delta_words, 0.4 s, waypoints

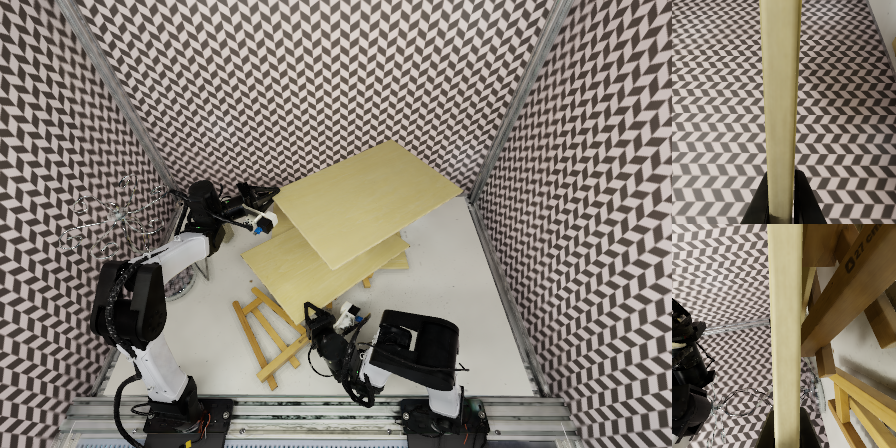R -82 771 343, -49 12 86, -5 98 -17, 9. L -171 592 593, 87 1 50, 0 100 -1, 9. Camera 881, -1 78 63, 100 1 0

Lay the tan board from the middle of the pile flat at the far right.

R right 1 up 37 away 2 tipaway 5 cw 2 tipleft 5 close 9 L up 1 ccw 1 close 9
